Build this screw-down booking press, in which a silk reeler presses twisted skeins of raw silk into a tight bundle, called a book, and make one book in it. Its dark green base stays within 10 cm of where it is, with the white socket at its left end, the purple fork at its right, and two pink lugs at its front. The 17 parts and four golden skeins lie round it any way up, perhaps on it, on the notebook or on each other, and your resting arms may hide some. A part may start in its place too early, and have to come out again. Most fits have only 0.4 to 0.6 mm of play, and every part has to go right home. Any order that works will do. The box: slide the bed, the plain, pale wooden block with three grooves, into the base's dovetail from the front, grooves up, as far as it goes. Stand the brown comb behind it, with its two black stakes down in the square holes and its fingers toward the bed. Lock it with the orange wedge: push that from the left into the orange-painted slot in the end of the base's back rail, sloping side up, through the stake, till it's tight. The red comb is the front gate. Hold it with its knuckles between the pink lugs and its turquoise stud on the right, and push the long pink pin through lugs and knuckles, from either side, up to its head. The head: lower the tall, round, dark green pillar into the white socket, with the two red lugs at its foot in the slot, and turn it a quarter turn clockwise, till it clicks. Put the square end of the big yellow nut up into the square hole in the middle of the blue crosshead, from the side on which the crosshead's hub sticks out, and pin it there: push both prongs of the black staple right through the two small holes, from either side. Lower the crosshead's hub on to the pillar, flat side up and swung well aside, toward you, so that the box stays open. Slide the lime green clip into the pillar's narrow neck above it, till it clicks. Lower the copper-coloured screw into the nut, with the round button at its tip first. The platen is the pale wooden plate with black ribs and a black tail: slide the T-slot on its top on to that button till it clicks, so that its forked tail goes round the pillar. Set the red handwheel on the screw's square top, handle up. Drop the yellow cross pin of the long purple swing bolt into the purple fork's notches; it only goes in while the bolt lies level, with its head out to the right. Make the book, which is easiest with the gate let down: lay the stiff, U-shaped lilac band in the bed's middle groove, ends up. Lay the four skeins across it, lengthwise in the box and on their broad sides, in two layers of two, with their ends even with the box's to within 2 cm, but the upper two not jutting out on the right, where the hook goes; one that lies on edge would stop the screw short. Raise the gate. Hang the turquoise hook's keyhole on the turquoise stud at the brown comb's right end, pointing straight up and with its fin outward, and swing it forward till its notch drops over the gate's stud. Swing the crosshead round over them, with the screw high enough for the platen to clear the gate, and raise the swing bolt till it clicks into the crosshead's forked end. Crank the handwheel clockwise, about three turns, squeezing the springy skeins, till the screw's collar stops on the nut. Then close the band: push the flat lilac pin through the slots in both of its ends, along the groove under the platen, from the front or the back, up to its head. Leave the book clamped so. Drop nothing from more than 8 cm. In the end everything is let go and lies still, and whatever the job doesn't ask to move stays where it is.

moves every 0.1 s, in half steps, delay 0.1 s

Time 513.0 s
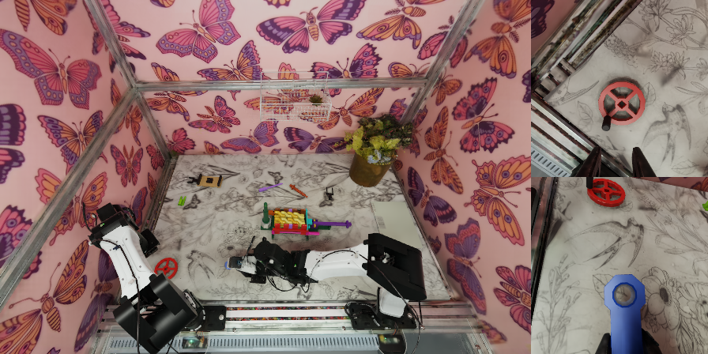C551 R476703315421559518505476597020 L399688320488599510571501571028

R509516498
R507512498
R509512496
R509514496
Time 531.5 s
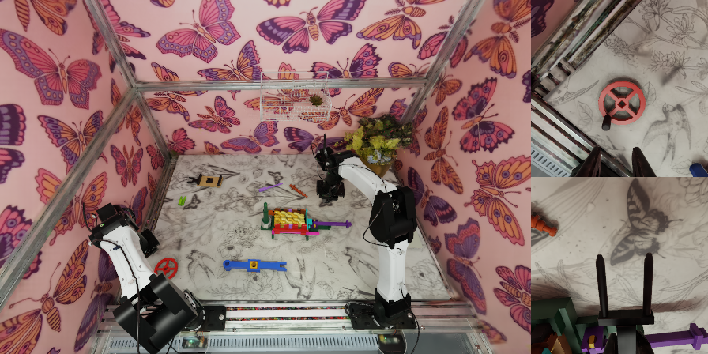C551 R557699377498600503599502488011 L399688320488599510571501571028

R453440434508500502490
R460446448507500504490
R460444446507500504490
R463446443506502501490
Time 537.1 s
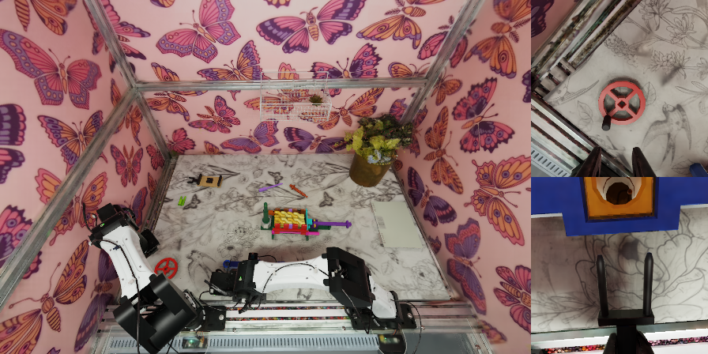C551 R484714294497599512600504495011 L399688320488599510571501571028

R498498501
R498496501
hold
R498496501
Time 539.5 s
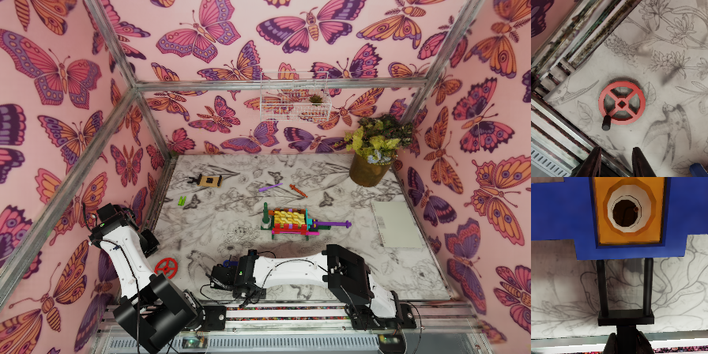C551 R484714297496599510600504497011 L399688320488599510571501571028

R505500512
R505500514
R504500516
R503500513
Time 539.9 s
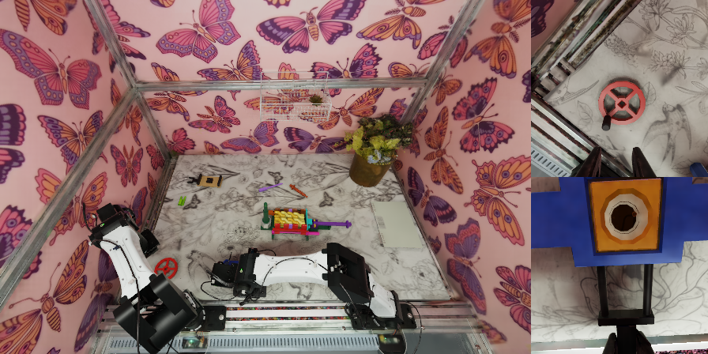C551 R484714298496599510600504497011 L399688320488599510571501571028

R504500509
R502500507
R502500507
R502500507
R502500507
R502500507
R502500507
R503500505
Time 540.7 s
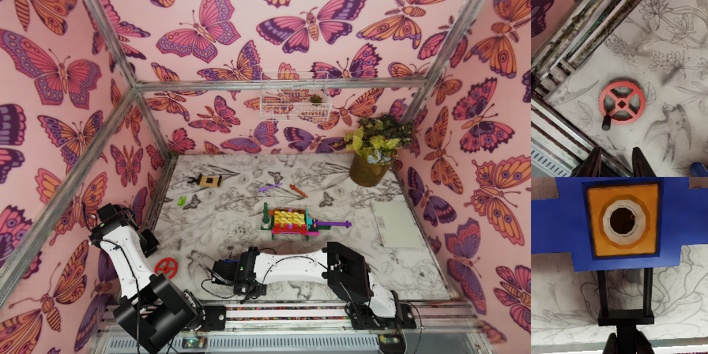C551 R484714299496599510600504497011 L399688320488599510571501571028

R503500503
hold
hold
hold
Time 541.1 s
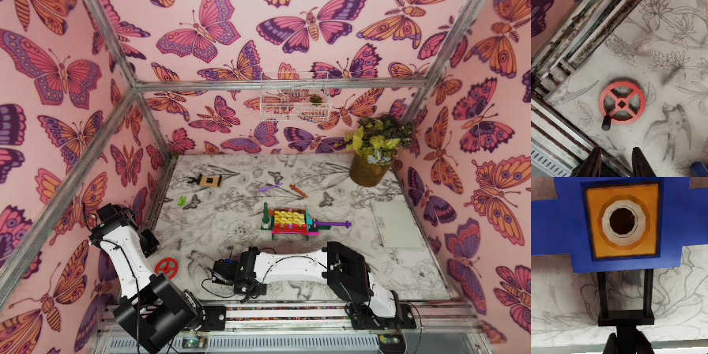C551 R484715299496599510600504497011 L399688320488599510571501571028

hold
R502498490502498499490
R502496478
R503496466502496499490
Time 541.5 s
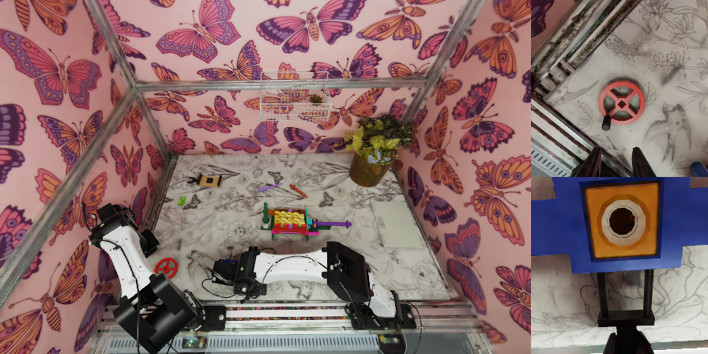C551 R484715300496599510600504497011 L399688320488599510571501571028

R504496460502496499490
R503494449502496500490
R499490448
R493484463
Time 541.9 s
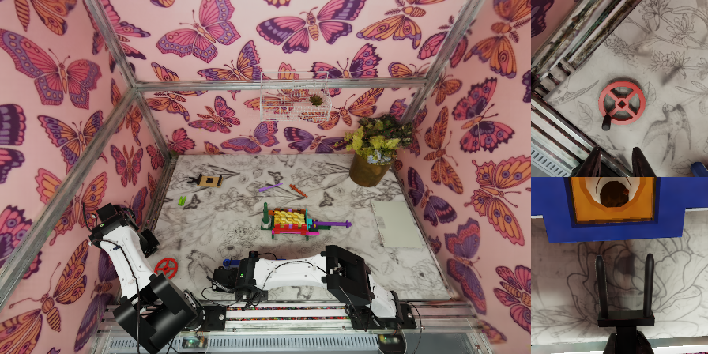C551 R486717295498599511600502500011 L399688320488599510571501571028

R491480477502500507490
R491480487503500505490
R492480498
R491482504
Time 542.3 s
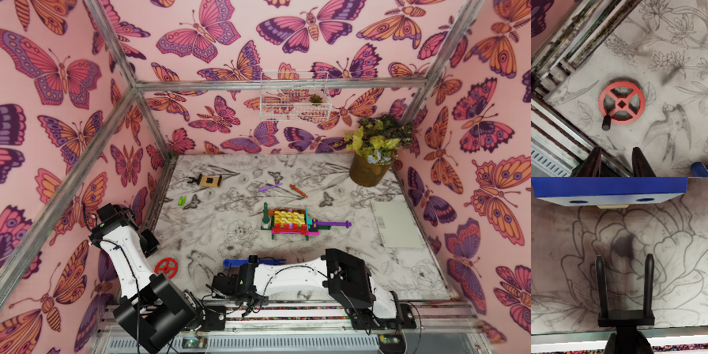C551 R486717293499599511600501500011 L399688320488599510571501571028

R492482508
R491482512
R490482514
R490482516
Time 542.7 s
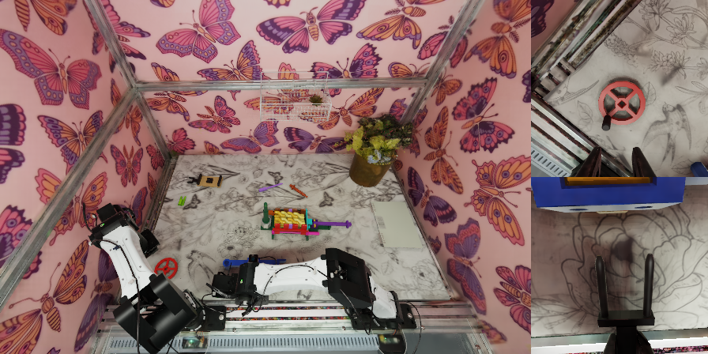C551 R486717294499599512600501500011 L399688320488599510571501571028

R489482512
R488482505500498506490
R488482499500498506490
R486482497500498506490
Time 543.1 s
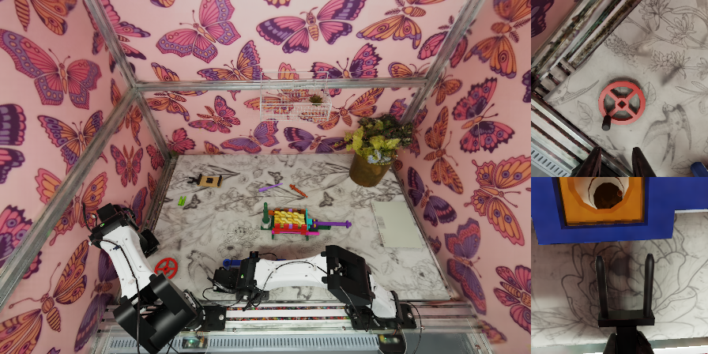C551 R486717296499599512600501499011 L399688320488599510571501571028

R487482495500498506490
R487482495500498506490
R487482495500498506490
R488482497
R490486499
R492490500
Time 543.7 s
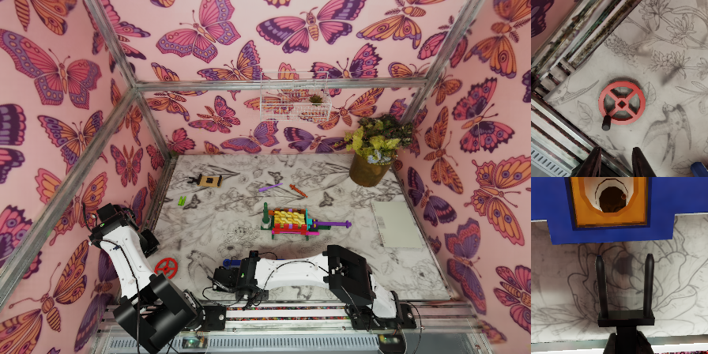C551 R485715297497599512600503499011 L399688320488599510571501571028

R496498499
hold
R502504499
R502504499
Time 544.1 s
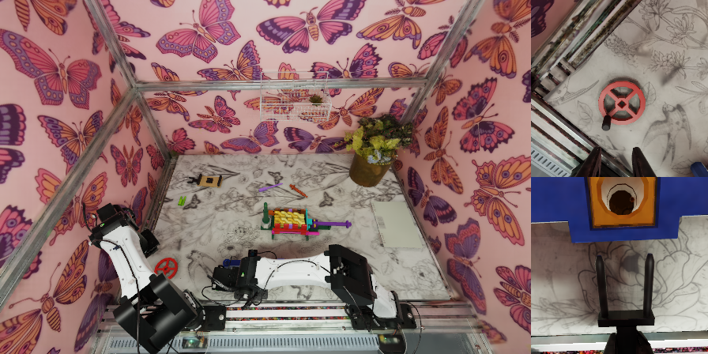C551 R485714297496599512600505500011 L399688320488599510571501571028

R502504499
R502504499
R502504499
R502504499
R502504499
R502504499
R502504499
hold
R502504499
R502504499
hold
R502504499
R501504504497498497490
R502504509494496499490
R500504508494498499490
R499504504494498499490
R500502502
hold
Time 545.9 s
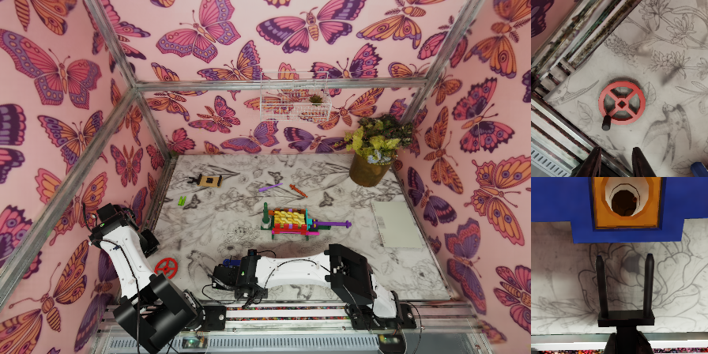C551 R485714297495599511600504502011 L399688320488599510571501571028

hold
hold
R499502504
R499504504
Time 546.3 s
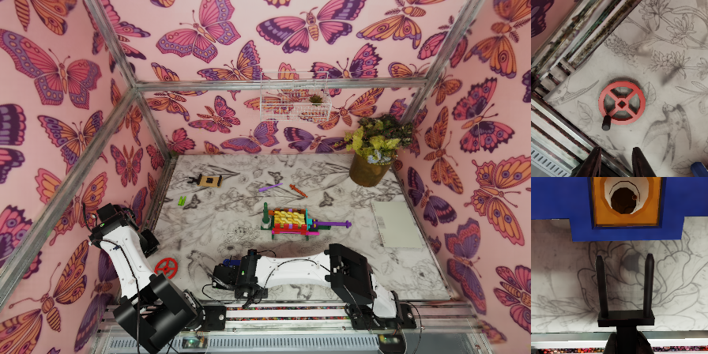C551 R485714297496599510600504502011 L399688320488599510571501571028

R500506502
R500506500
R500506498
R500506498
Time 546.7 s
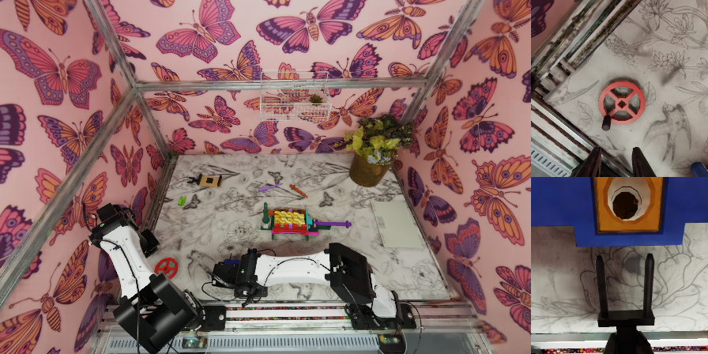C551 R484713297496599509600504501011 L399688320488599510571501571028

hold
hold
hold
R501500504500500500509
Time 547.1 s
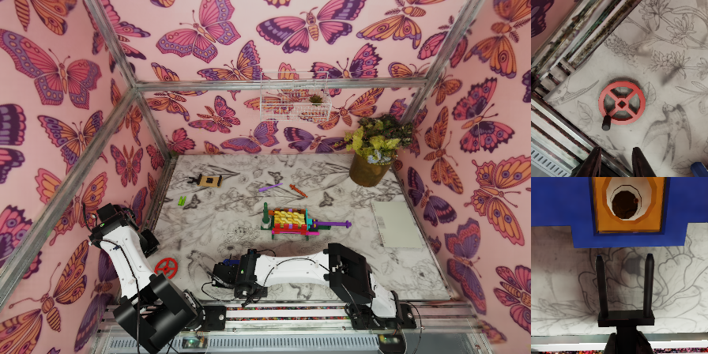C551 R485714297496600509600504501011 L399688320488599510571501571028

R500500508
R499500510
R500500515
R500500515
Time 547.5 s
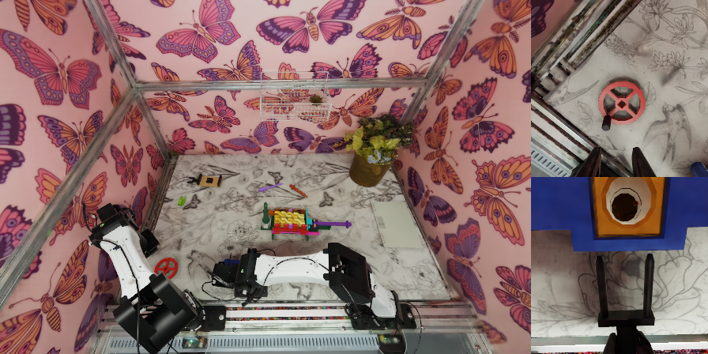C551 R485714298496600509600504502011 L399688320488599510571501571028

R498498514
R498498514
R497498514
R497498512
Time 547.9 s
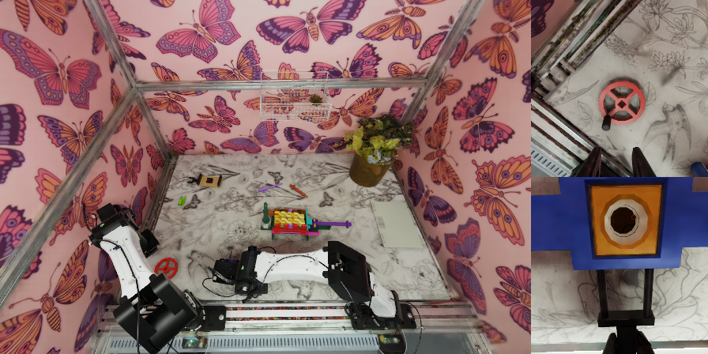C551 R485714300496600509600504501011 L399688320488599510571501571028

R498498508
R499498504
R497498503
R497498503
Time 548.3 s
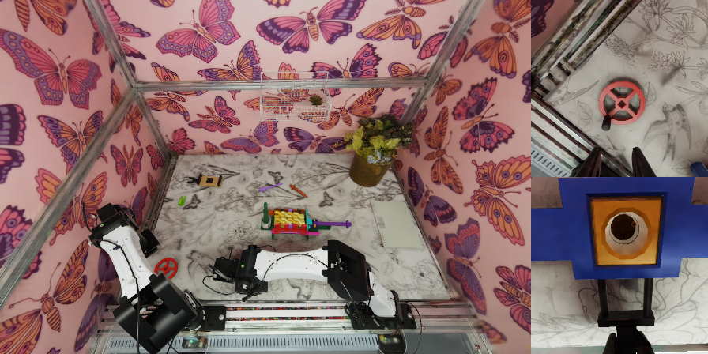C551 R485714301496600509600503501011 L399688320488599510571501571028

R497498503
R498498501
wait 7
R498500508
R498500514
R499500518502502500500
R501500521
R501502521
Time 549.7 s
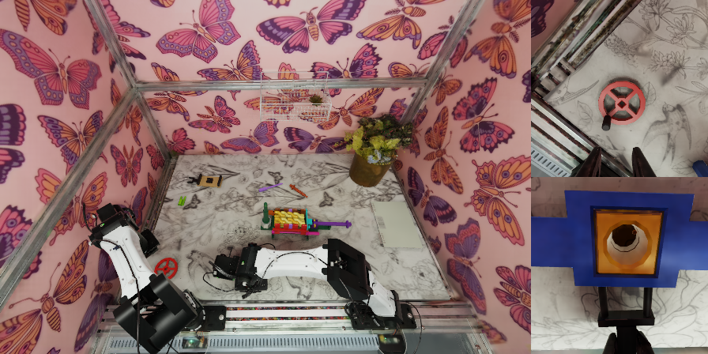C551 R485714302496600509600504501011 L399688320488599510571501571028

R501502521
R500502523
R500502523
R503502521504500499500
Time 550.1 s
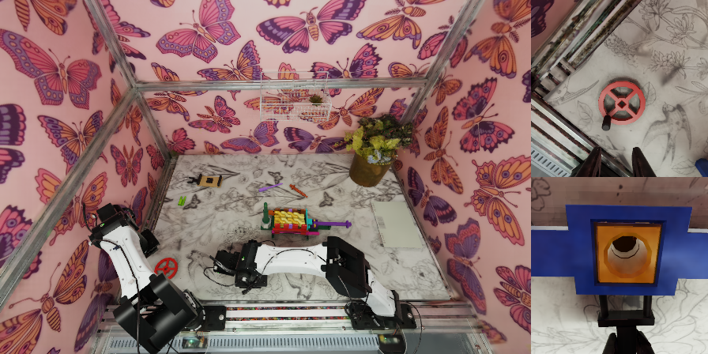C551 R484714305496600509600504500011 L399688320488599510571501571028

R503502521
R503502521
R502502523
R503502519
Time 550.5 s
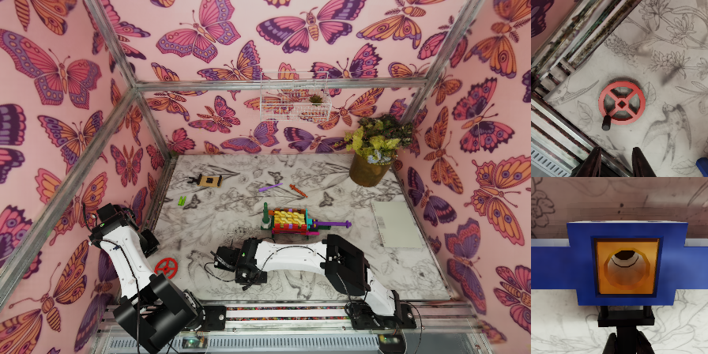C551 R484714308496600509600504500011 L399688320488599510571501571028

R503502513
R502502507
R503502505
R503502505
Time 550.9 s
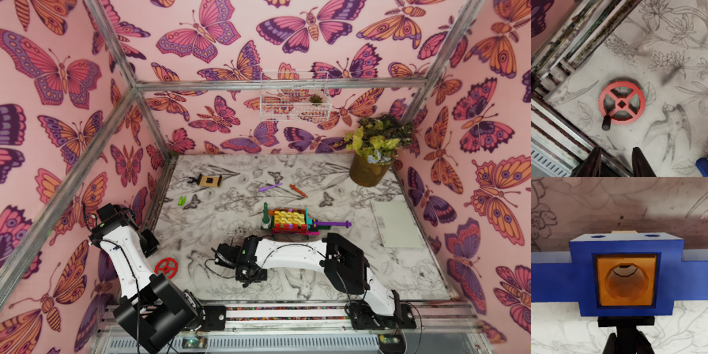C551 R484714309495599509600505500011 L399688320488599510571501571028

R503502505
R503502505
R503502505
hold
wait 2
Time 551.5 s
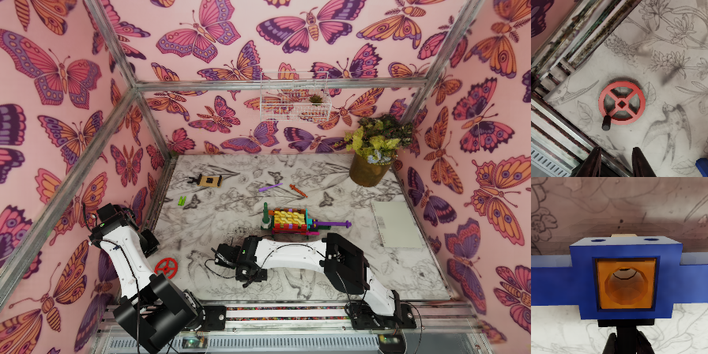C551 R484714310496599510600504501011 L399688320488599510571501571028

hold
R501502504
R499502510500502498500
R500502515
R499502518
R499502518
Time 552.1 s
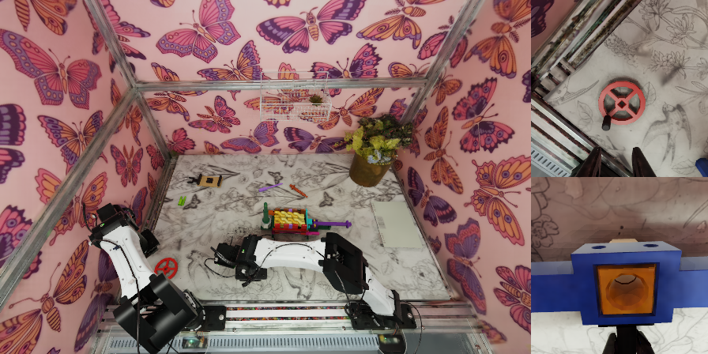C551 R484715311496599511600504500011 L399688320488599510571501571028

R500502516500502500500
R501502511
R502502507
R501502504
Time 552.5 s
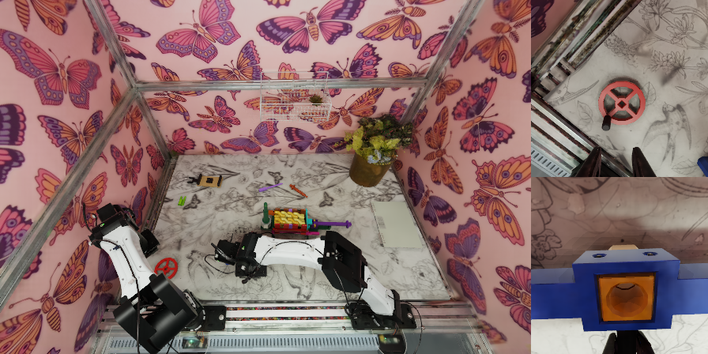C551 R484715313496599511600504500011 L399688320488599510571501571028

R501502504
R501502504
R501502504
R501502504
R501502504
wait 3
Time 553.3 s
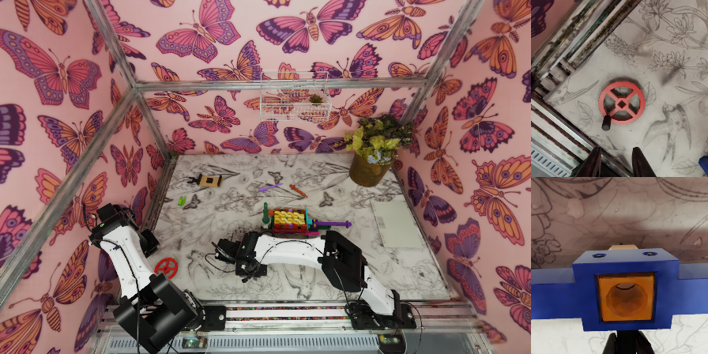C551 R484715314496599511600504499011 L399688320488599510571501571028

hold
hold
R500502498499500498514
R500502498499500498513
R499500498500500500508
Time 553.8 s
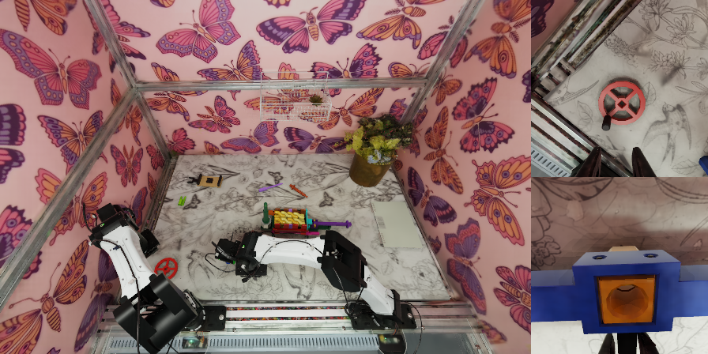C551 R484716314497599511600503499024 L399688320488599510571501571028

R501494494
R500490494
R500492494
R501472494
R501452494
R502424492501498502500
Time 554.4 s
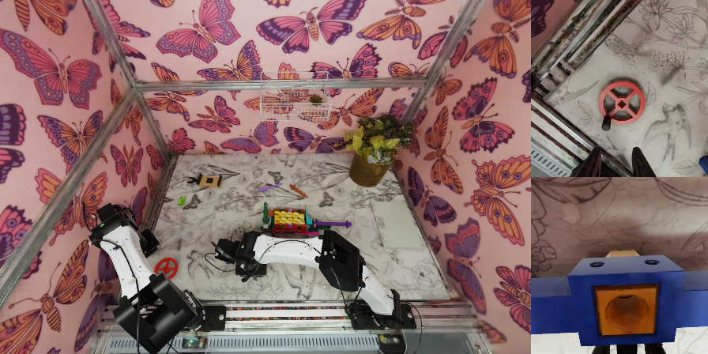C551 R485716314498599511600502499024 L399688320488599510571501571028

R498398493502494507500
R499406498508480510500
R500424500511466513500
R500450502513456514500
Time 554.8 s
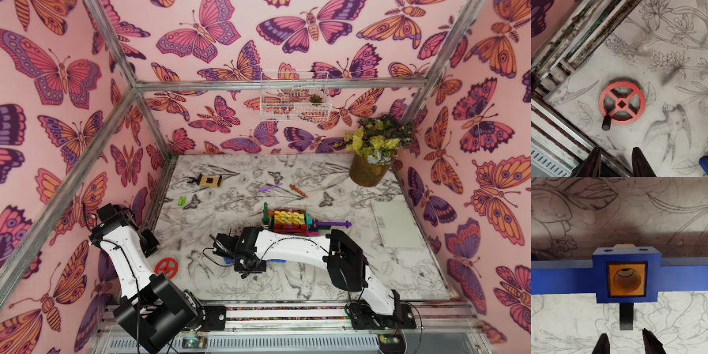C551 R484706315495599513600504502024 L399688320488599510571501571028

R499474506515450512500
R492484508517448515500
R484484513518446517500
R479476517517446521500
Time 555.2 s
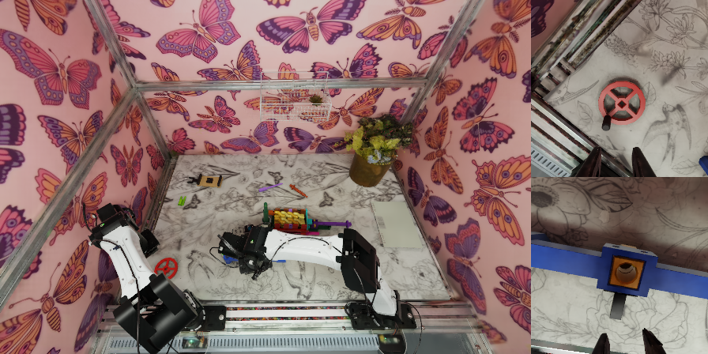C551 R487704315490598516597506525024 L399688320488599510571501571028

R476472521519446523500
R475470518518446525500
R476472521518446525500
R474472520516446525500
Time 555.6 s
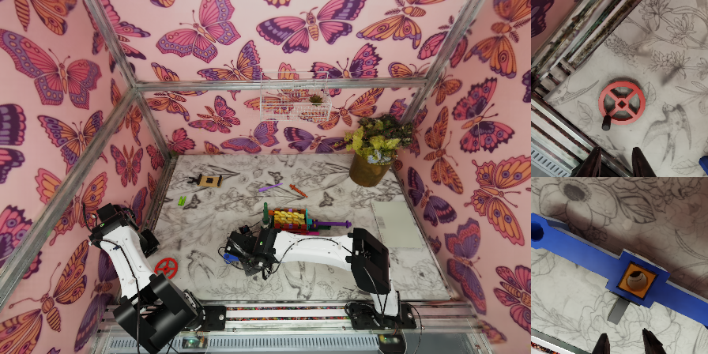C551 R488703316480596518587508549024 L399688320488599510571501571028

R471472515516444527500
R470472513514444526500
R468472510514442526500
R466468510516442527500
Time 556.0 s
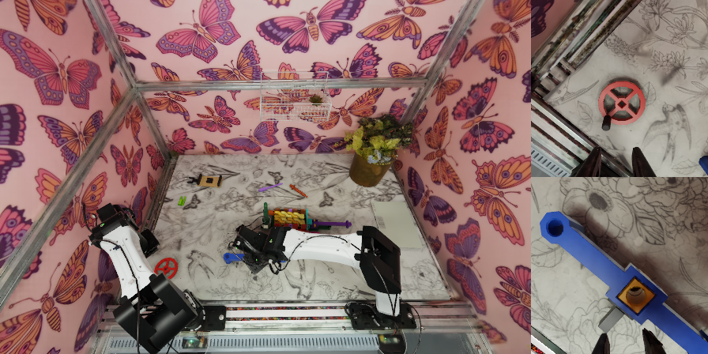C551 R488703320470594518572509569024 L399688320488599510571501571028

R469468509515442529500
R471468507515442529500
R469466509515442529500
R467466508515442529500
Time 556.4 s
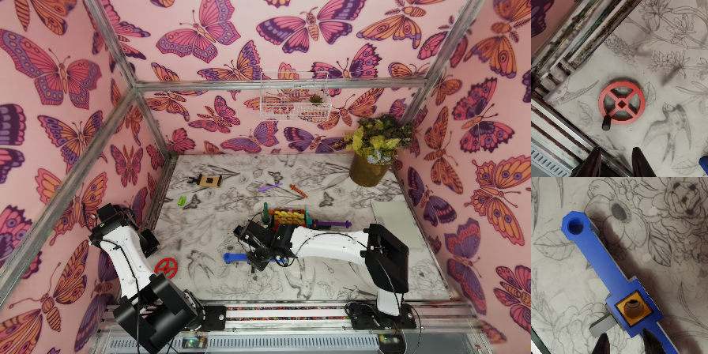C551 R488703323461591515552508585024 L399688320488599510571501571028

R467466506515440529500
R470466503515440529500
R471466501515440529500
R463474501513442530500
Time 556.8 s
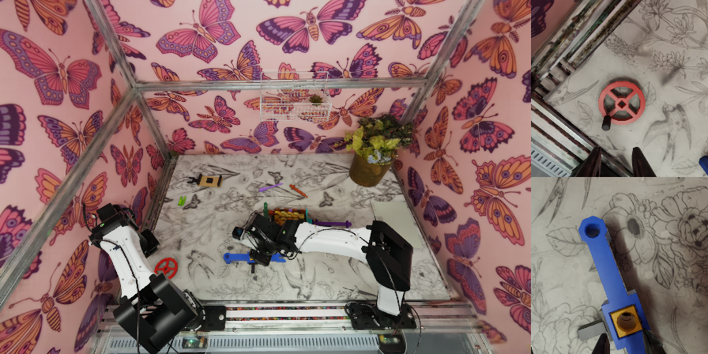C551 R487703326452587509529506596024 L399688320488599510571501571028

R457482497511446528500
R458488495510456525500
R461500490505470520500
R464510489500480515500
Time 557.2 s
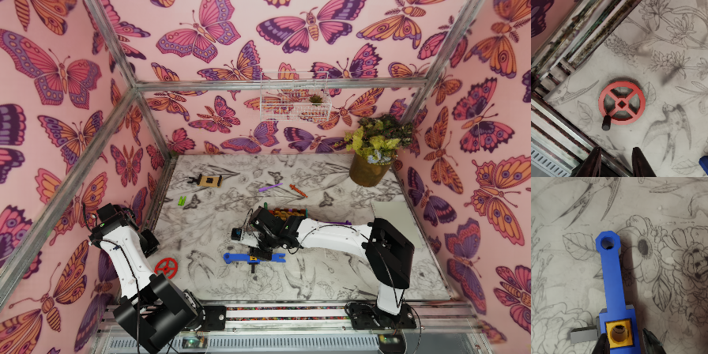C551 R485701328444583504508501600024 L399688320488599510571501571028

R468516490497486512500
R470516490498490510500
R469512492497492512500
R467508493497494512500
